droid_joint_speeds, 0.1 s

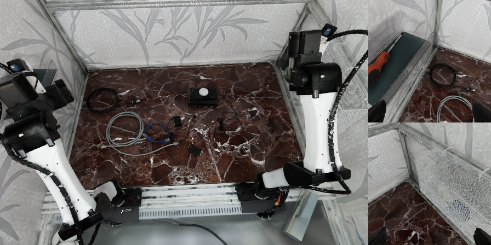R joints 5 82 117 -75 41 28, 315 -383 447, 64 -60 -48, -68 -74 1, 91. L joints 26 63 101 -66 1 0, 249 420 439, 80 36 -48, 42 -91 1, 90. Camera -144 20 939, 47 -1 -88, -4 -100 -1

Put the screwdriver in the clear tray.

done
